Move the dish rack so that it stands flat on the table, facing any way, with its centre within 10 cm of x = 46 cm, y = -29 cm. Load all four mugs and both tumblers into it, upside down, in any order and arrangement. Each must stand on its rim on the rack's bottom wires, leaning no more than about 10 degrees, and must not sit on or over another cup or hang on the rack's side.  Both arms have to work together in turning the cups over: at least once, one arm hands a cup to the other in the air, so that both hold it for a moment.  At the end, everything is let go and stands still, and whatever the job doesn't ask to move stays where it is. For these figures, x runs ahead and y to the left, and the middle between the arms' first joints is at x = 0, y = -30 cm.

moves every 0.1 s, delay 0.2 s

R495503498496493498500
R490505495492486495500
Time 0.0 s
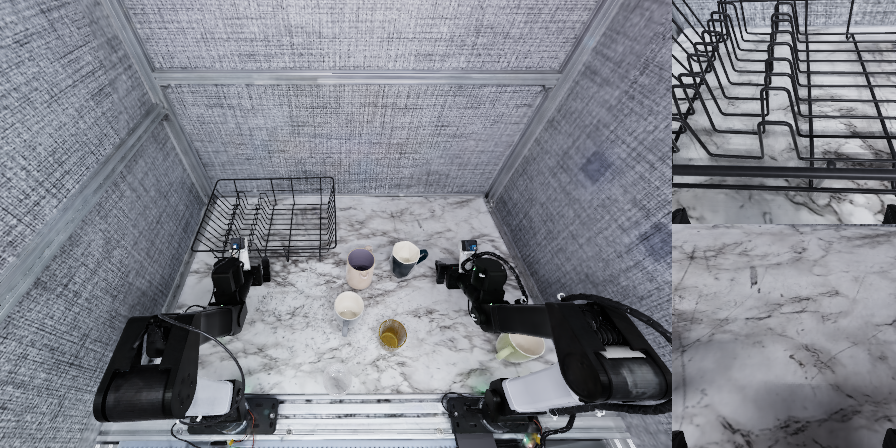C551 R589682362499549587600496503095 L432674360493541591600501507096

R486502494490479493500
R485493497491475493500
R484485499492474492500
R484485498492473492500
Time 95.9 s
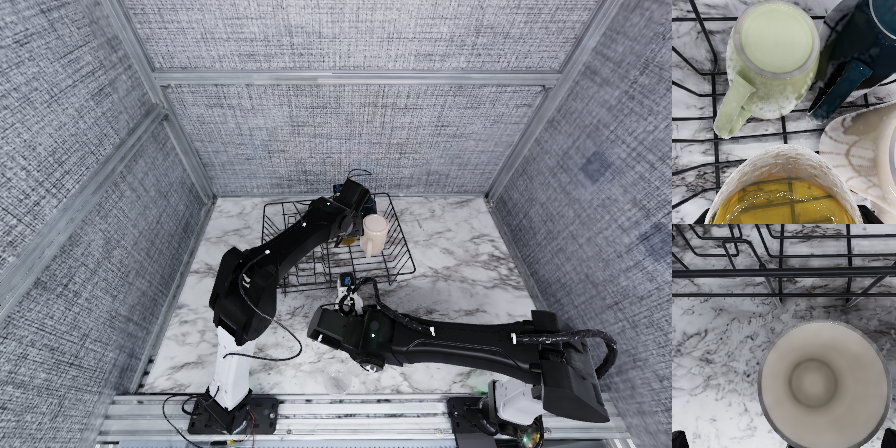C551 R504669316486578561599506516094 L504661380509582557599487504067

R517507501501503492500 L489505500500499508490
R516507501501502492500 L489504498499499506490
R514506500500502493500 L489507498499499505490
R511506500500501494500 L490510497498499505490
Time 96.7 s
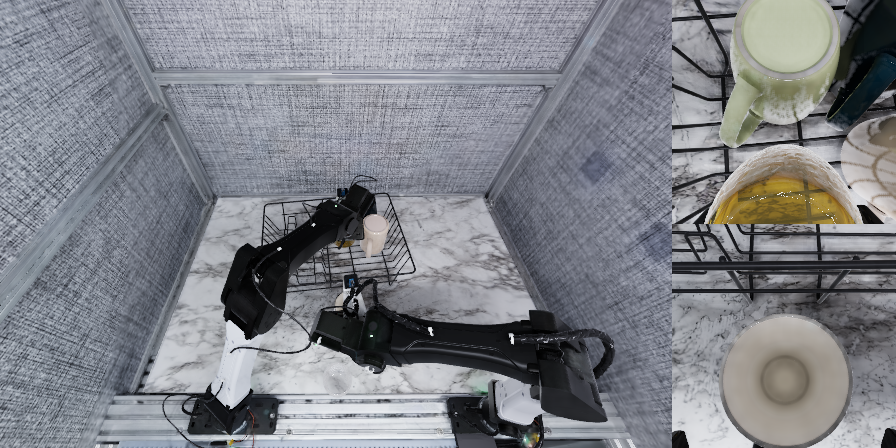C551 R508670316494578563599498512094 L503667381501582557600495504067

L492504499499499504490
L492503499499499504490
R501502499 L491503499499499504490
L491502499499499504490
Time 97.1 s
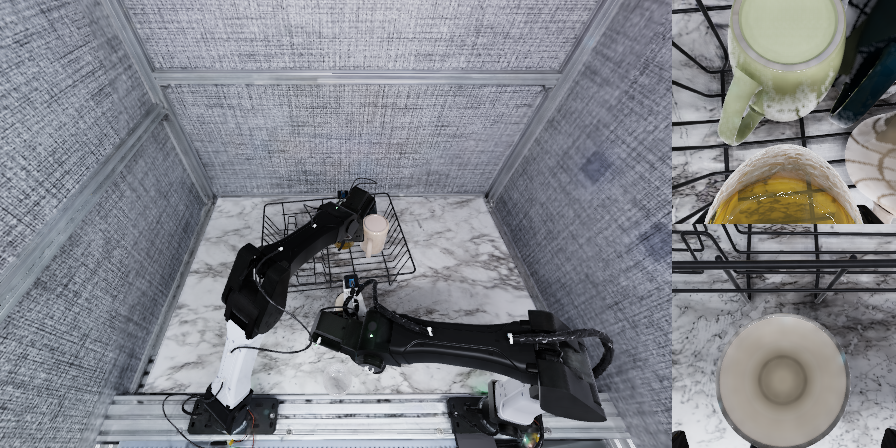C551 R509670316494578563599498512094 L503668381501583556600496504067

L492501499499499503490
L493502498
L494502498
L495501498
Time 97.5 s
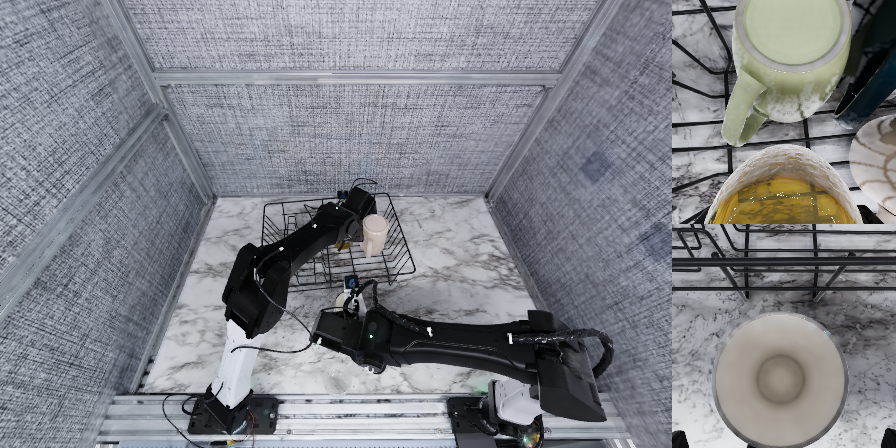C551 R509671316495578563599497512094 L503668381499583556600498505067

L496501499
L498501499
hold
hold
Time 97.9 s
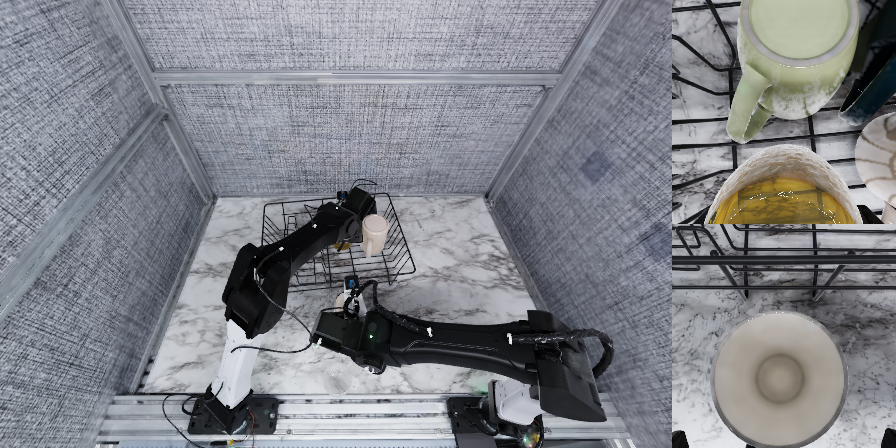C551 R509671316495578563599497512094 L502669381498583556600499505067

hold
R498494500500503502500 L497514501
R498489500500507503500 L495527503
R495490504500509503500 L495531503499500500490
R492492508499510504500 L498524507
R490499513501509503500 L501516509502500498490
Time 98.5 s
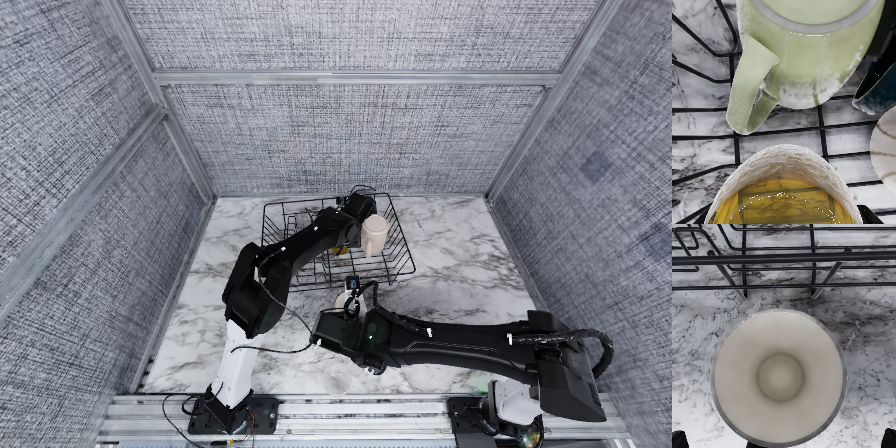C551 R509670315495578563600499509094 L500675379496585553600502504067

R490505515502508502500 L502513507502500497490
R494512518502505500500 L502511505
R497517521501502500500 L502511504
R498517523 L505503504502500498490
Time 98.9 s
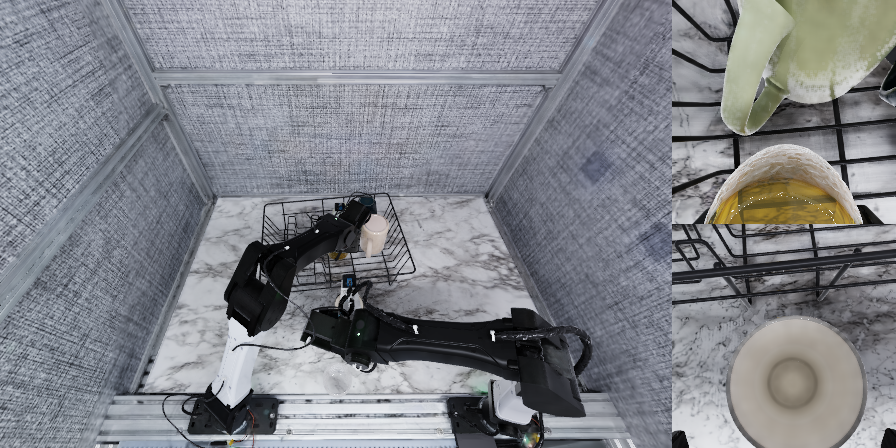C551 R506672317499578563600500502094 L499680379496585553600502505067

R500520522 L508496503502501498490
R502521518500500498500 L508497502501501498515
R503519515499500497500 L506497502501501498515
R502513508499499497500 L505497503501500498514
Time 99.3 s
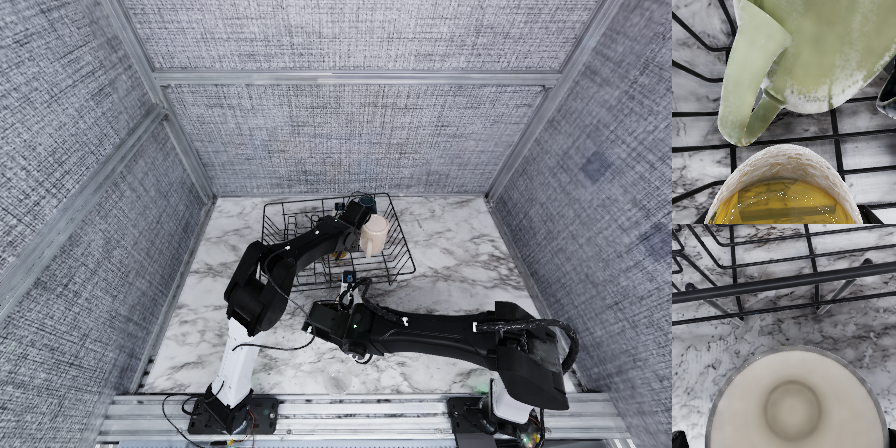C551 R506677323500577564600501499094 L499680381496583555600502505067

R502509502498498497500 L505497503
R501506499498498498460 L504498502
R501505499498499498460 L503498500499500498500
R500505499498499498460 L502491496498500499500
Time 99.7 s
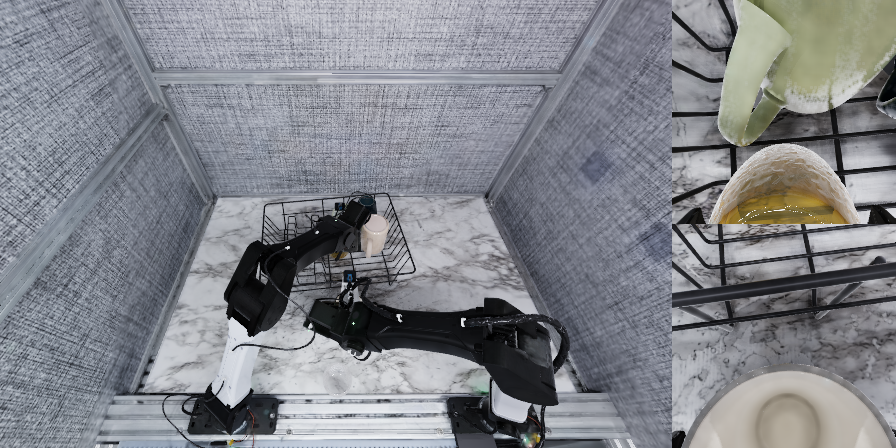C551 R507681325501577564600499499086 L499680381496583555600502505081

R501504500498499498460 L502483491
R500498503501499499460 L501474490499502497500
R499491507504500500490 L501466490500504494500
R497476508504500502490 L498450491506509487500
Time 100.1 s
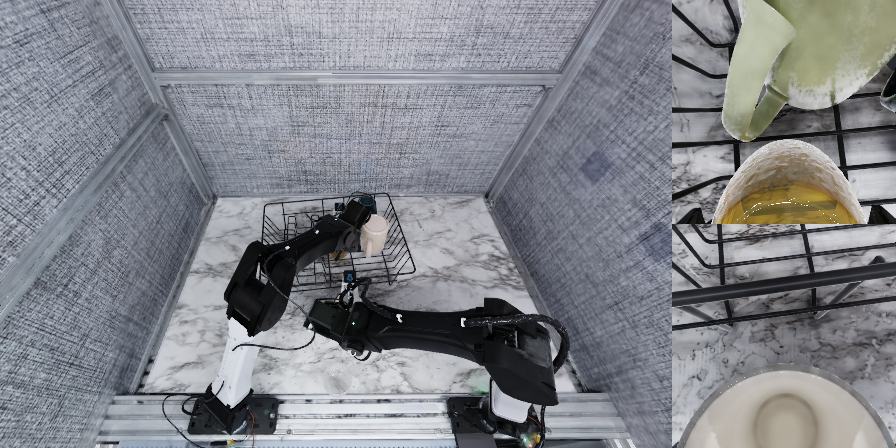C551 R507681325501577564600499499079 L499680380495584554600503505081

R496462510503501504490 L493440491511512482500
R494457507500501507490 L485441490514513480510
R491454505498502512490 L483443494517513478510
R491459503497501513490 L491455497516512482505
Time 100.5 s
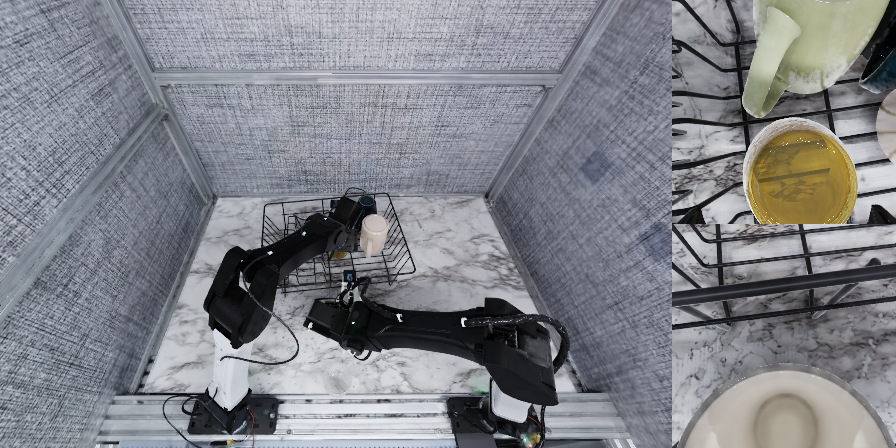C551 R507680325502577563600498499079 L496671375505583556600495498083

R492459500493502517490 L494459493517513482505
R492457499489503521490 L494458491519513481505
R491460500490503520490 L496464491516511483500
R490456501488503523490 L493457492520511482500
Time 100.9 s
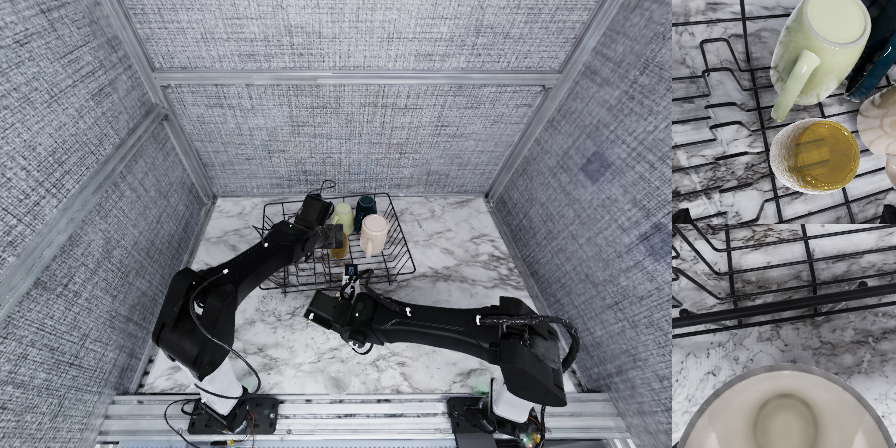C551 R507675325499581559600504497079 L488661372522574564597480490094

R489455500486503524490 L494454491524512481500
R489452502483503527490 L491456482526514480500
R488448503482503528490 L491452480528514479500
R487446503481503530490 L496448480531515479500
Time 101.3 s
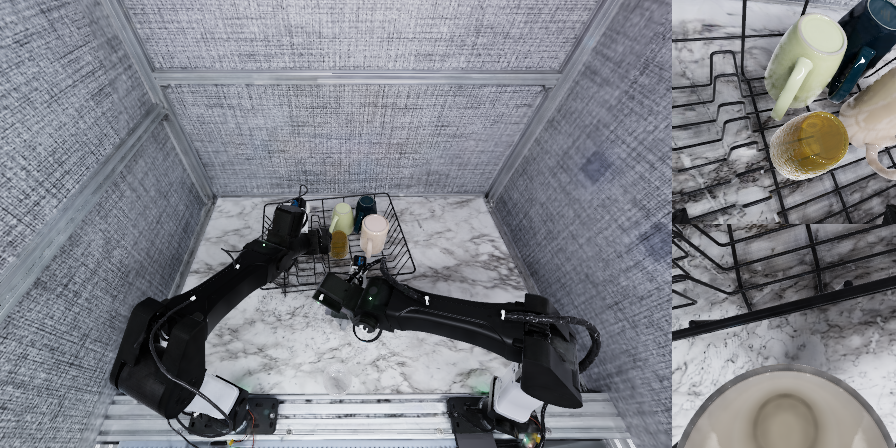C551 R507670325489588547598517491079 L481656367535562571593468482095

R486446502481502530490 L499447478532516480500
R486445503481501530490 L502447475533517482500
R486443504482501530490 L503445473533517483500
R486441506482500531490 L506443469534518483500
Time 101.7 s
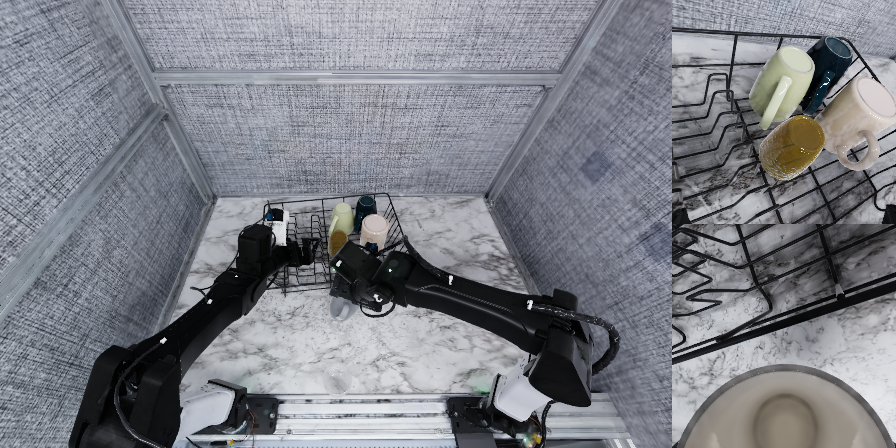C551 R507664327476591533593531480079 L475651360547542577586458470095

R486440506483500531490 L508443466534519483500
R486439508483500532490 L511445464533518484500
R486437508483499532490 L512445462533518485500
R486438509483498532490 L522454462528518486500
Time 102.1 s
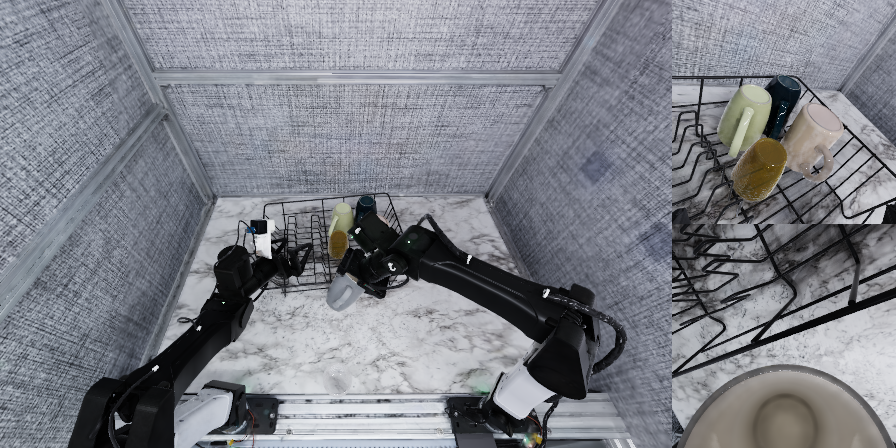C551 R508655332458589517582545465079 L472642352561512578574455450095

R487442510482498532490 L530463463524519487500
R488446510481498531490 L537472466519518490500
R489448510480497530490 L541480468515517492500
R489445511480497531490 L528480475512511494500
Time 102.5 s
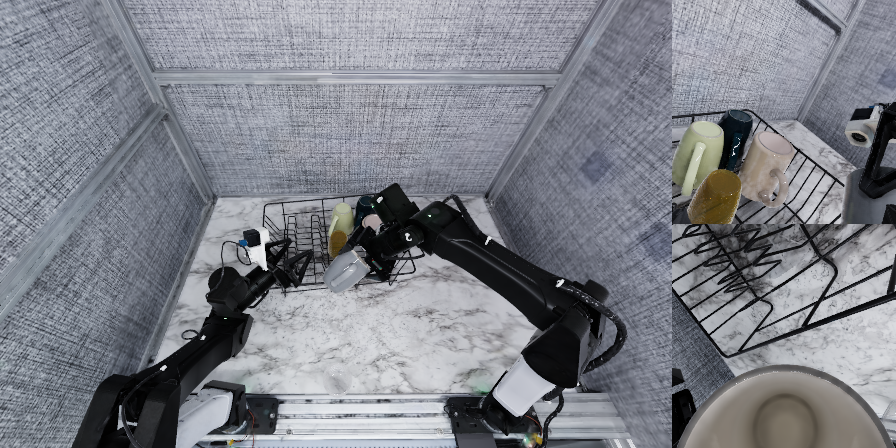C551 R508645338440579507568556452079 L477636344570490570561458433095

R489443511481497531490 L514481483510507495500
R490449504486496526490 L503484491508503496500
R492455504488496523490 L502488493506502497500
R494460503490496520490 L502492493504502498500
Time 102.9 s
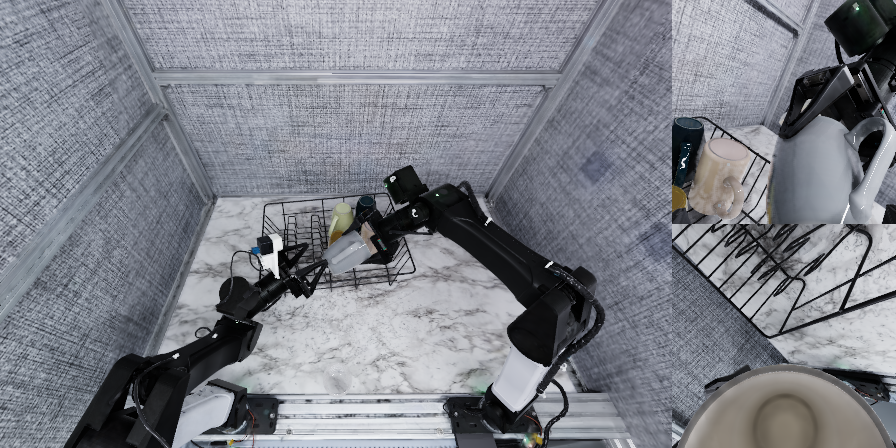C551 R509638345426567497553557437079 L485633338577481561551461424095

R495463506491497519490 L502493493503502498500
R497465508493497517490 L502494493503502499500
R496465502496496515490 L502494495503502499500
R495466500497496515490 L502495496
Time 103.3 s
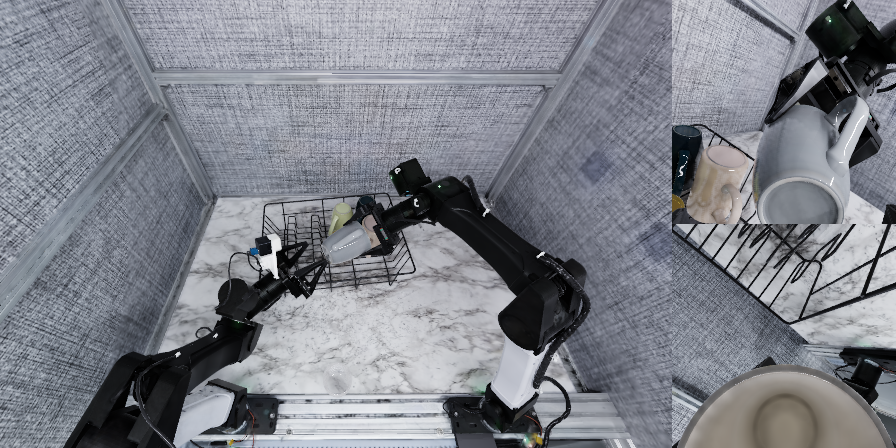C551 R509636349420560493546554430079 L485632338577479561551462423095

R495467498497496514490 L502497497
R496468500497496514490 L501499498
R497469503497497514490
R498470504497497514490
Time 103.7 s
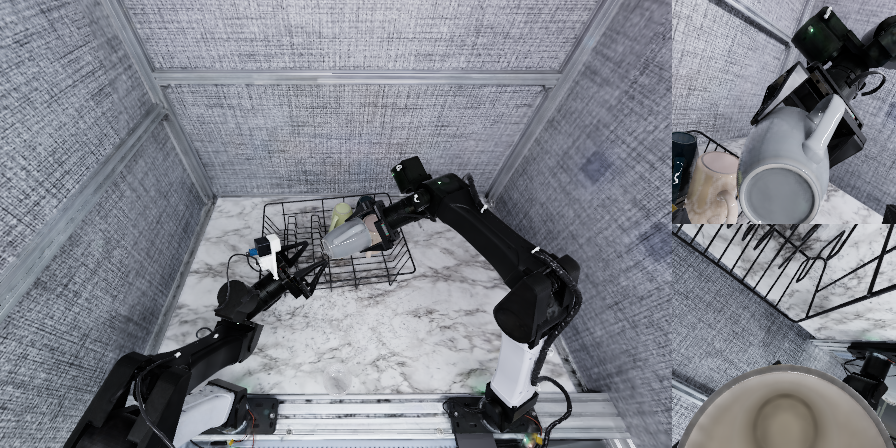C551 R509636351419558492544551426079 L485631337577477560550463422095

R497469501498497514490
R495467498500496514490
R494466495501495513490
R494466495502494513490
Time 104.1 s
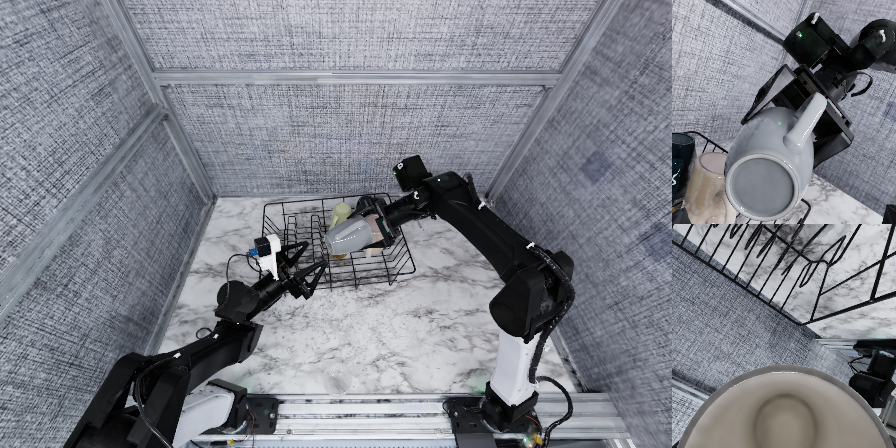C551 R510637354418557492541549423079 L485630337577476559549463421095

R494466495502494513490
R494467494502494513490
R495471493501495512490
R496478493500495510490
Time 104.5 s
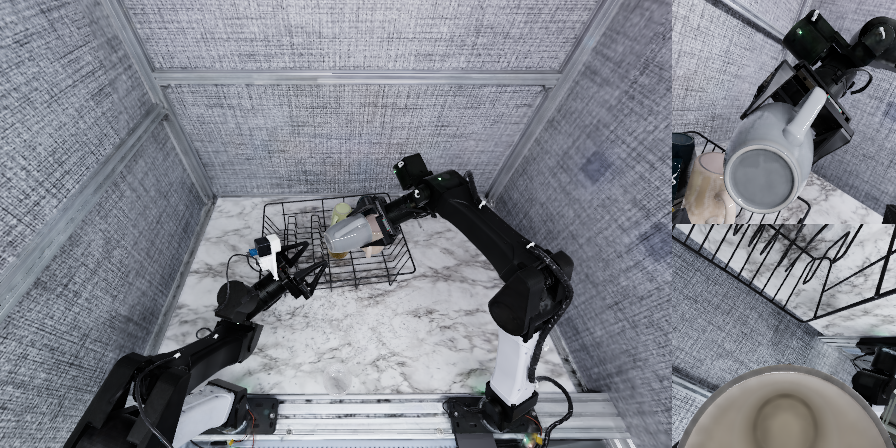C551 R510635354417555492540549423079 L485630336577476559549463421095

R496483494500496508490
R497485495501497506490
R498490496501498505490
R499494498501499503490
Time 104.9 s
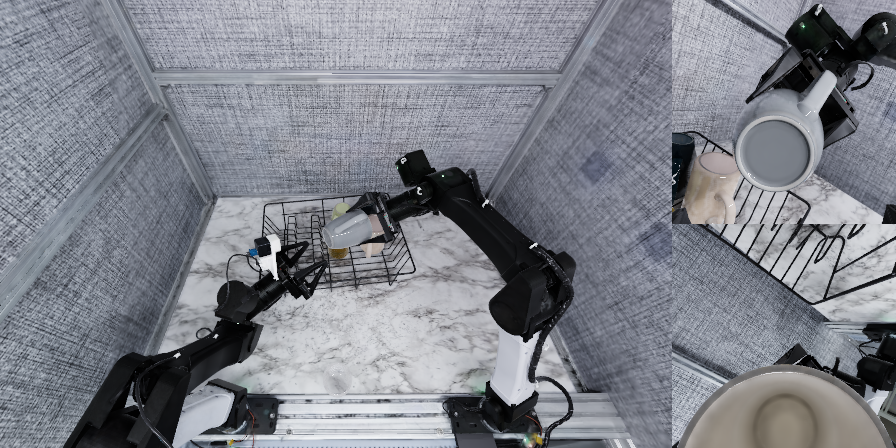C551 R509630354414550490539552424079 L485630336577476559549463421095

R500496499
R501498498
R501499498
R502499498
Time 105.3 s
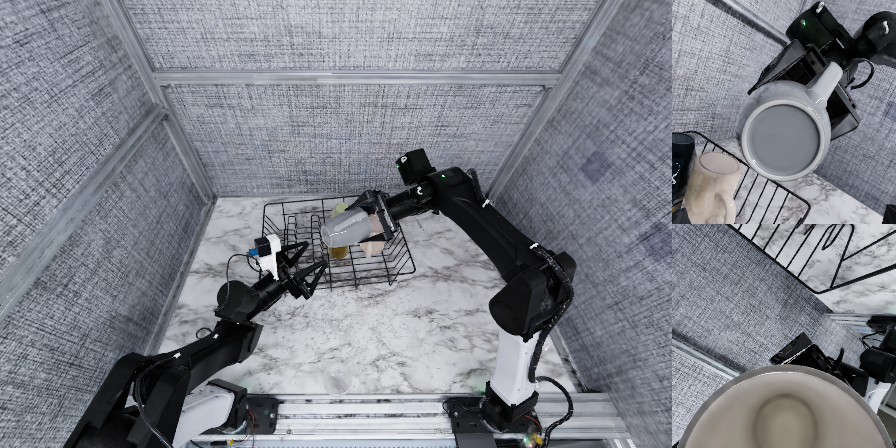C551 R508629353412546488538554425079 L485630337577477559549463421095

R502500498
R501502499
R501504500
R500504500
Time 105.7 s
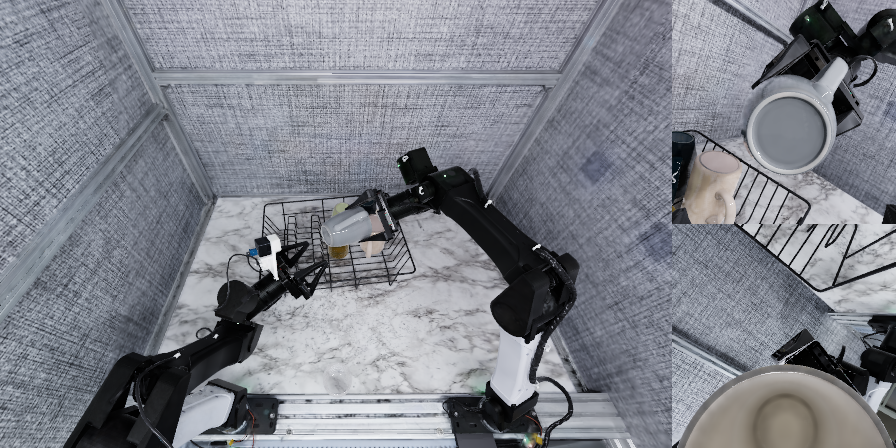C551 R508627353412546489538555426079 L485631337577477559549463421095

R500503501
R500502501
hold
hold
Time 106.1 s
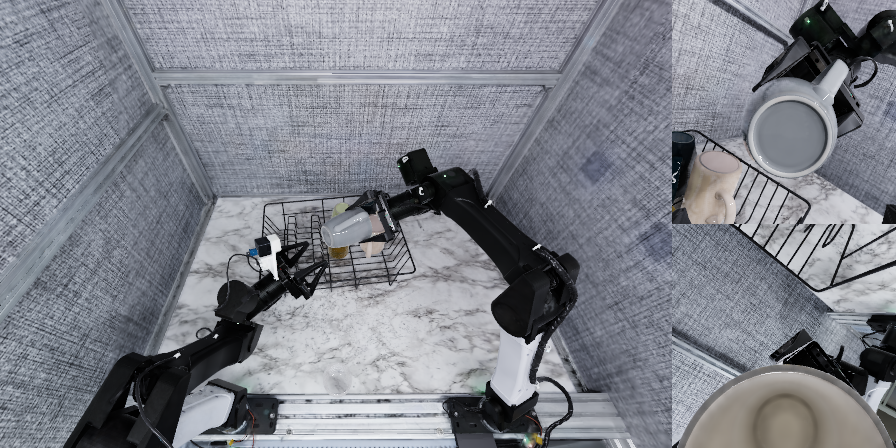C551 R509628353412546489538554425079 L485631337577477559549463421095

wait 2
L506491510500498501500
L512482520500496501500
L520475526502497501500
L524473528504497500500
L526484529502497501500
L527491528500497501500
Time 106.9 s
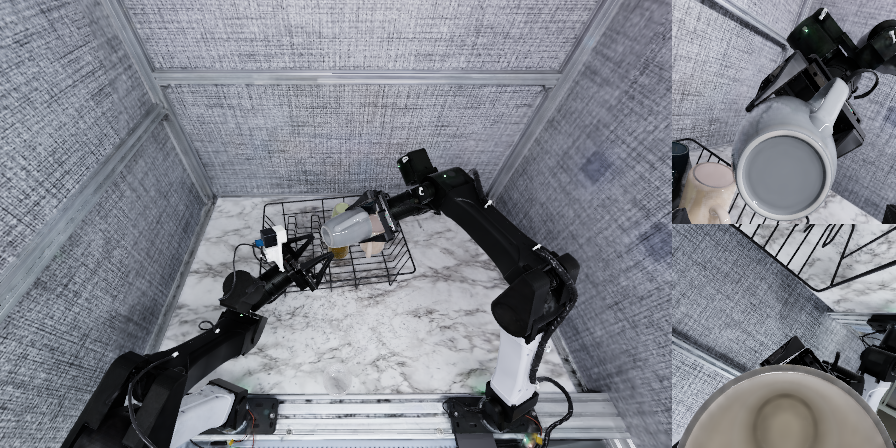C551 R509628353412546489538554425079 L490625340577476559549464421095

L522491523501497501500
L517490518502498500500
L509498511501498501500
L506506505500499502500
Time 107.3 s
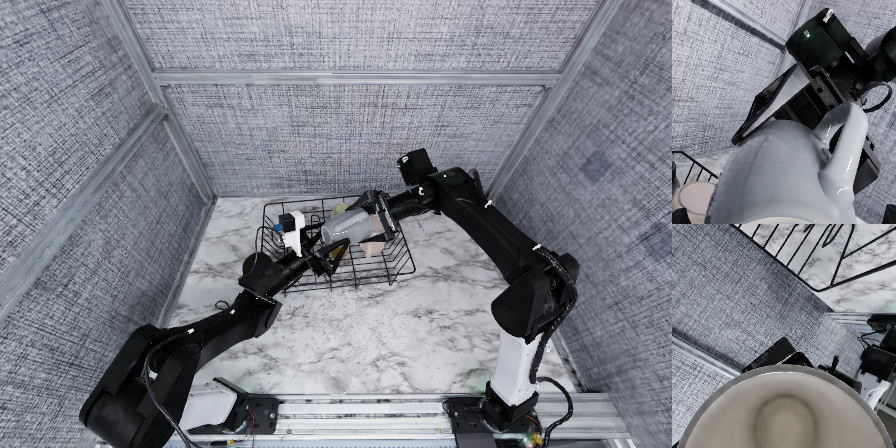C551 R509628353412546489538554425079 L498623346578477558548463421095

L504505503500499502460
L504504503500499501460
L503504503500499501460
L504504502500500501460
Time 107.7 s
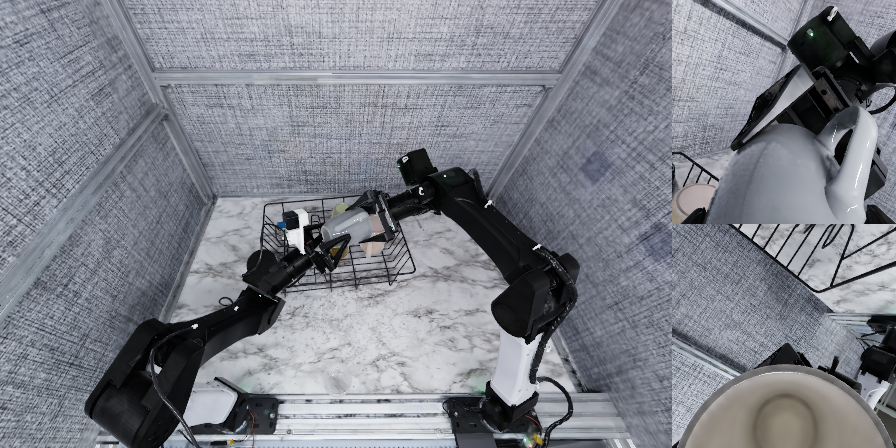C551 R509628353412546489538554425079 L499623348578478559549463421076

L504503502500500501460
L504504502500500501460
L504503502
L503503502
